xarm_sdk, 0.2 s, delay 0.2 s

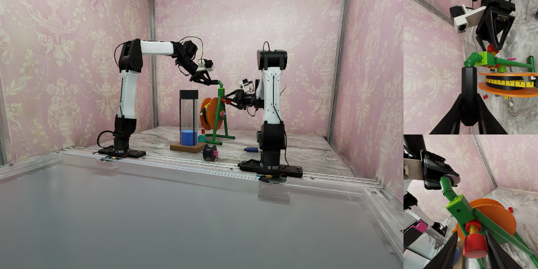R 389 -57 224, 17 98 -1, 84 -15 -52, 46. L 408 54 313, 50 -62 -60, -70 12 -70, 23. Camera -796 -343 273, 92 33 -19, 34 -94 0
right.set_servo_cartesian([389.1, -57.2, 223.5, -91.2, -58.4, -9.0])
right.set_gripper_position(417)
left.set_servo_cartesian([407.9, 54.3, 313.2, -130.5, -22.2, -123.3])
left.set_gripper_position(212)

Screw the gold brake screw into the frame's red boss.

right.set_servo_cartesian([387.3, -56.7, 218.9, -91.9, -58.0, -8.4])
right.set_gripper_position(414)
left.set_servo_cartesian([407.9, 54.4, 313.2, -130.5, -22.2, -123.3])
left.set_gripper_position(0)
